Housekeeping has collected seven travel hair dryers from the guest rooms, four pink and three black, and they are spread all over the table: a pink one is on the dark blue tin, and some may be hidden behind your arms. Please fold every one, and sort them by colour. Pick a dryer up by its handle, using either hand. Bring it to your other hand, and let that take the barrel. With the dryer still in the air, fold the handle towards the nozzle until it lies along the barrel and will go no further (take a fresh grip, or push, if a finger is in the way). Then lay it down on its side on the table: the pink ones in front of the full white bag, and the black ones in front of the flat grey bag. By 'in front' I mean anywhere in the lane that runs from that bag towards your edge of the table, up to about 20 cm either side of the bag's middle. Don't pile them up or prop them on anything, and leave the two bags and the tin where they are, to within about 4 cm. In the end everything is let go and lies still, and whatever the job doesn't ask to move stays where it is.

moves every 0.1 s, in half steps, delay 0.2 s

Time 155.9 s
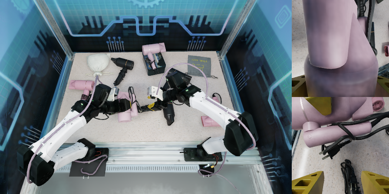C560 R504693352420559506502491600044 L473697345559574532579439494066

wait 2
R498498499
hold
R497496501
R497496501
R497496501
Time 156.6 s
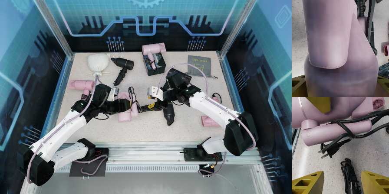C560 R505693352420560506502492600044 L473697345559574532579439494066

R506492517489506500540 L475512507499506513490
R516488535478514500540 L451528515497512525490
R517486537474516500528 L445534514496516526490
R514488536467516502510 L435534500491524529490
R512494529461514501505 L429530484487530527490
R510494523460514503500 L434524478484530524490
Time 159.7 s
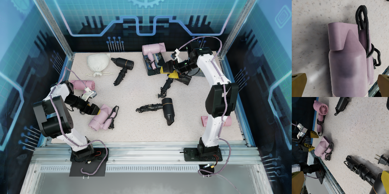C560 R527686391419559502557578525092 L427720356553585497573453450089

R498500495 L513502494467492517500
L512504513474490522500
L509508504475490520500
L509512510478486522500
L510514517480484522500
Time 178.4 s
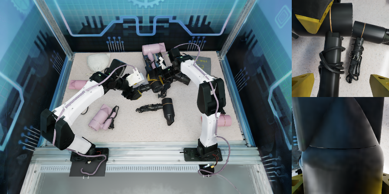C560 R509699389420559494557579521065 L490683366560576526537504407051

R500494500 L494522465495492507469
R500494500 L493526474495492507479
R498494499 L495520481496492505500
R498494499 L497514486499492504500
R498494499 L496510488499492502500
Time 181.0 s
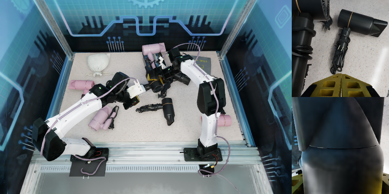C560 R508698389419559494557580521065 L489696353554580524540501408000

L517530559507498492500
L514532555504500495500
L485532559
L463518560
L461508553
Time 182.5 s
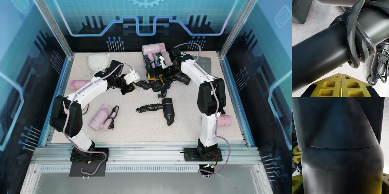C560 R509698390419559495557580520065 L484704385555579527542502409000

R497502497 L520494536501506496500
R497502497 L519494527
R499502497 L523496522
R497502497 L526496526
R499502497 L528494526
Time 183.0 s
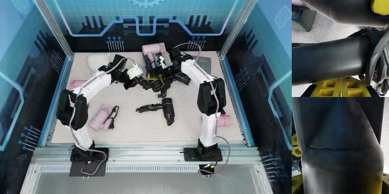C560 R509698390419559495557580521065 L487703391555579527542502409000

R499502497 L530494523
R499502497 L532494523
R499502497 L534494522
L533494520
L528494516
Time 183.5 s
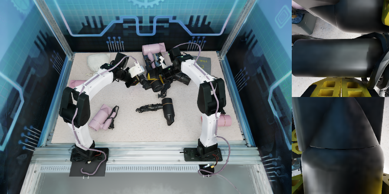C560 R509698390419559495557580521065 L489703393555579527542503409000

L525494512
L524494510
L524494510
L524494510500504496500
L522494509
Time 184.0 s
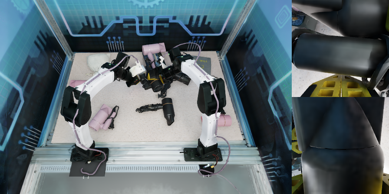C560 R509698390419559495557580521065 L490703394554579527542503409000

R497502497 L519494506500502494500
R494502493 L517494505502502494500
R492500493 L516492504502502494500
R494500493 L514492503502504494500
R492500493 L514490503502504494500
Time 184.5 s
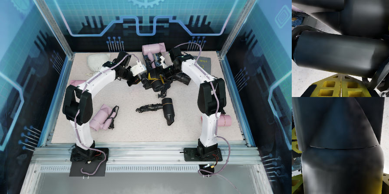C560 R510698390420559496558579521065 L491703395554580526542502409000

R492498493 L514490503504504495500
R492498493 L514490503504504495500
R492498493 L514490503505502493500
R492498493 L514490503505504493500
R492498493 L514490503504502495500
R492498493 L514490503504502495500
R492498493 L490482492504502495500
R492498493 L469474481504502495500
R492498493 L447468470504504495500
R491498494 L429460461504504495500
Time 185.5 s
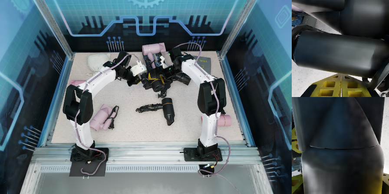C560 R510698390420560496558579521065 L491703395554580526542501409000

L435462468504502495500
R510504508 L436430455503502499540
R516506513501506496490 L433406441499500502540
R517504517503506497490 L435430442495500507530
R516502519503506497490 L443458449492500510506
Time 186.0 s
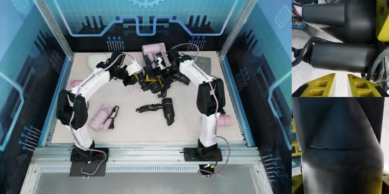C560 R507698387419558491555581521065 L486693391560575529540503408038

R512502518505504498490 L445500459488498513500
R511500515505504498490 L445526465483496515500
R509502514503504497490 L445528469485494516500
R506502511 L447526472485494516500
R503500510 L451524472486494514500
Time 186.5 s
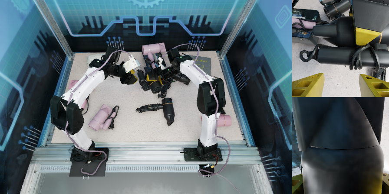C560 R508698388419558492555581520065 L485685389562573529538505408044

R500500506 L464522472488496513500
R500498506 L477522476489498511500
R500498506 L487518484493498508500
R498496506 L492514493493498506500
R498496506 L494508498
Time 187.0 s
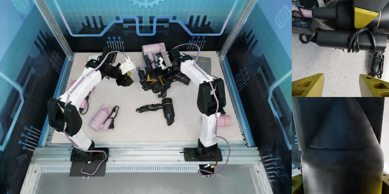C560 R508698388419559493557580520065 L480687385558577527539502408044

R499496504
L501498503
L502498505
L502498505
L502496505
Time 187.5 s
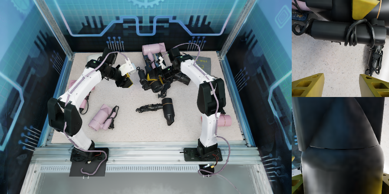C560 R508698389419559494557580521065 L479688384556579525540501408044

L502496505
L502498505
L502498505
L502498505
L502498505
R528504500499506497490 L475506509501490498540
R556506501499514493490 L445516513501480498540
R581508498496518490490 L422526516501472498526
R566506490496516490490 L442520505501478498507
R567502479496516490490 L445514504503476499500
R572504466493516486490 L440514504505472498500
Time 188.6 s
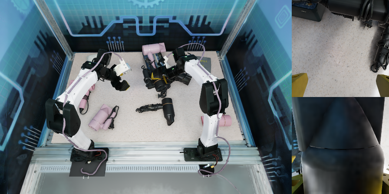C560 R518698392421561501560578516065 L468692387553580530550500413089

R580508461489520485490 L426524502503468499500
R591514467489520485490 L416526505503464499500
R598522466489520485490 L421524505503464499500
R593530462487516484490 L426524502501464498500
R588538458489512485490 L428522503501464498500
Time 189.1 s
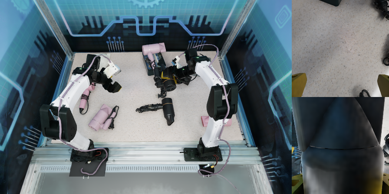C560 R533697391425565512566575508065 L454697387546580539565499424089

R586540457491508486490 L428522503503464499500
R583542456493504486490 L430522502503464499500
R581544453494502487490 L429522500503464499500
R581544448496500490490 L428520501504462500500
R576544444496500490490 L430520502504464500500
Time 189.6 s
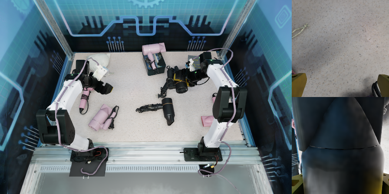C560 R551702390431570519572570501065 L439702387536580547581498441089

R570546438496500490490 L428520501506462500500
R564550431493500491490 L428520501509462499500
R558552431493500491490 L429520500508462501500
R550556430493500491490 L425520498510462502500
R541560426495500491490 L420522496510460502500
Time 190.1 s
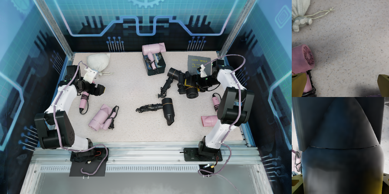C560 R567710384436573523575566498065 L424707386524580554592498461089

R528554429495500491490 L428522492510464502500
R515556448496498494490 L430526487510464502500
R503558467497496497490 L431530483511464500500
R495562474 L429534478510464502500
R495568474494498500490 L451520487508474501500
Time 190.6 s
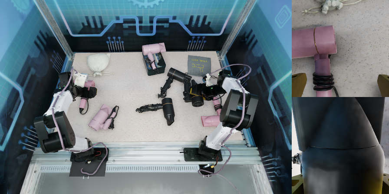C560 R574718376440576525578563497065 L410713382511580560599499483089

R493572474488498502490 L477504499510486502500
R492572471487498501490 L493492506510492502500
R492568471484498502490 L497494503507494503500
R492556467484498502526 L498498499506496502500
R492546467484498502526 L499500497504496501500
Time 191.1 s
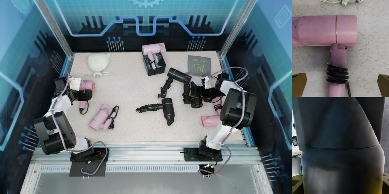C560 R574725377441575528579562500065 L404716381505578562600499493089

R491540464483498504522
R488540461481498503500
R487540458481498505500
R487540458481498505500
R506514453481498505500
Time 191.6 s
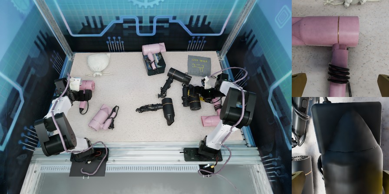C560 R574726378441575529579561501089 L403715380503577563600500495089

R526480457485498505500
R539454462488500502500
R526454472491498501500
R514446476493496501500
R509444473493496501500
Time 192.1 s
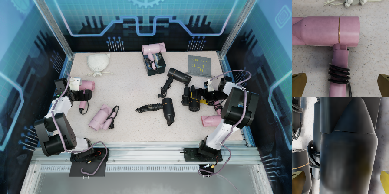C560 R580725374440576526578563497089 L403715380503577563600500495089

R510440476
R512440477
R507448477
R504454478
R504458480
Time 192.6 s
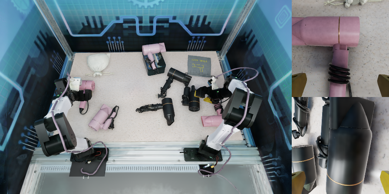C560 R582719373439576524578563498089 L403715380503577563600500495089

R504458480
R504458480
R504458480
R502462484
R500466485
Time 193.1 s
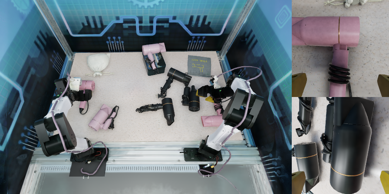C560 R584715372439576523577563497089 L403715380503577563600500495089

R498472484
R498474484
R499474487
R499474487
R498478488
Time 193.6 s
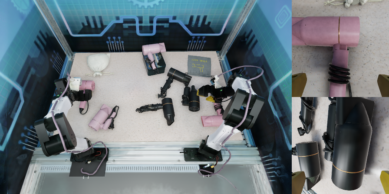C560 R584714371439576523577564497089 L403715380503577563600500495089

R500488489
R499498491
R501502496
R503504499
R502504501
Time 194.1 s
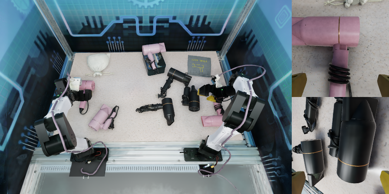C560 R583711370438575523577564497090 L403715380503577563600500495089

R502504501
R502504501
R502504501
R502504501
R502504501
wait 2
L503530499500502500500
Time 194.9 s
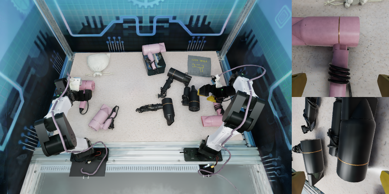C560 R584711370439576522577563497090 L403715380503577563600500495089

L503558497499504497500
L502558501
L500554515
L498544527508506501500
L499540530508506501500
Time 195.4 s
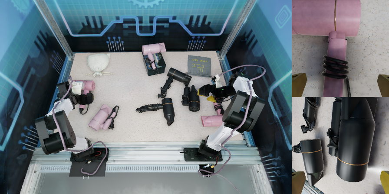C560 R584711369439576522578563497090 L404724378504580560600498495089

L500532526508506501500
L502524527508506501500
L501522524508506501500
L502524522506504500500
L503524519
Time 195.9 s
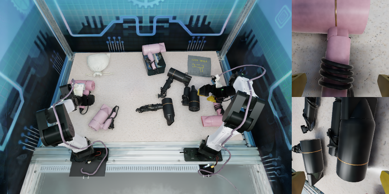C560 R584711369439576522578563497090 L403730380504579562600499495089

L504518517
L506518517
L506520517
L507524516
L508520512
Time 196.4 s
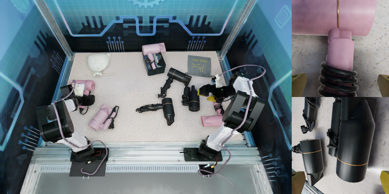C560 R584711370439576523578563497090 L403733382503578563600500495089

L507514509
L507510509
L507510509
L508512507
L508512507
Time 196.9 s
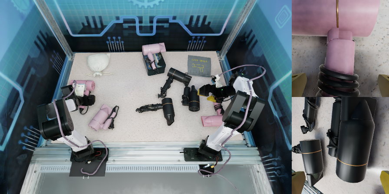C560 R584711370439576523578563497090 L403734382504578563600500494089

L506510507
L505504504
L503500503
hold
hold
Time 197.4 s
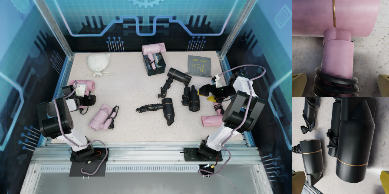C560 R584711370439576523578563497090 L404735383504577563600500493089

hold
hold
L501502498498502499460
L501502498498500499460
L500502500498500499460
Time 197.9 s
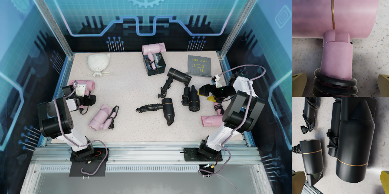C560 R584711370439576523578563497090 L404735383505577563600500493071

L500500500498500499460
L500500500498500499460
L500500500498500499460
L500500500498500499460
R474488507504496500500 L507486503498504499490
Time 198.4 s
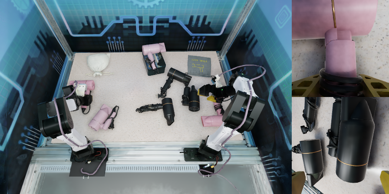C560 R584711370439576523578563497090 L404735383505577563600500493042

R447476513508492501500 L519470506498508499490
R427464520513488501500 L527456509498510499490
R414456521519486501500 L540434507498516499490
R413450523525486503500 L549412507500520500490
R413450523527486507500 L549392511504524501490
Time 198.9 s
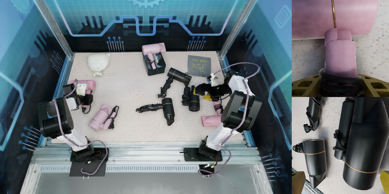C560 R575710372439576519578562503090 L407734383508580559599498490042

R409452522529486509500 L547376512507528503490
R406454520530484512500 L543366515511530504490
R404452520532484513500 L543364511514532503490
R406446520528484516500 L546372497512534503490
R406442518526482517500 L549380485510536502490
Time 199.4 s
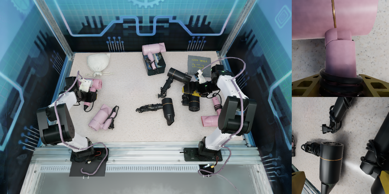C560 R558706374435573520576562520090 L417721381517585549597494476042

R407440517525482519500 L551384480508538501490
R407434517520482519500 L559390476513538501490
R406428520518480520500 L567394473517540500490
R407424523515480521500 L575398470520540499490
R403428526508480523500 L578406471524538499490
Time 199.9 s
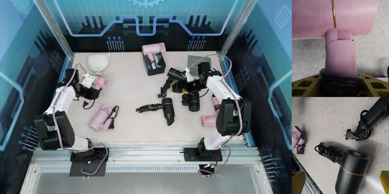C560 R541702375429568515569565532090 L427709375527588540590492457042

R402442523498480521500 L581414476529538497490
R404446520492478520500 L581420476531536497490
R404448513486478518500 L581432474534536496490
R405454505479478515500 L583444471533534494490
R406458497474478516500 L580456467533532494490
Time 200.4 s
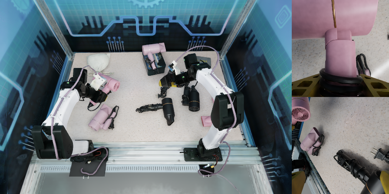C560 R523693381422562506558570542090 L442701368536586536577494437042

R405466490471480512500 L577470469531530493490
R407470484470482511500 L574476472532528491490
R411472479470484510500 L568476482533522492490
R437474481475488507500 L548468500532514489490
R447476481480492507500 L527458519532504489490
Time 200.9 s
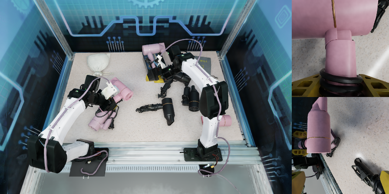C560 R504690383419558488550577540090 L458704355544585529561496421042

R455478482484494507500 L512452535532498489490
R453478483486494507500 L509452536530496490490
R454480486489494506500 L507454535528496490490
R460480488491494507500 L506456533527496491490
R468480489491496507500 L506456533527496491490
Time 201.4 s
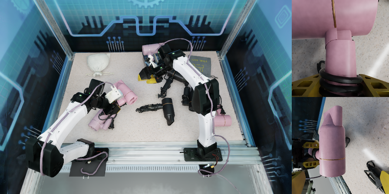C560 R495689382420557482548580536090 L460704353545584529558497419042

R472480489491496507500 L505458530525498493490
R472482489491496507500 L505470526520498493490
R470482490493496506500 L505482519512500496490
R470482488493494506500 L503490514508500497490
R477482488493494506500 L501494507
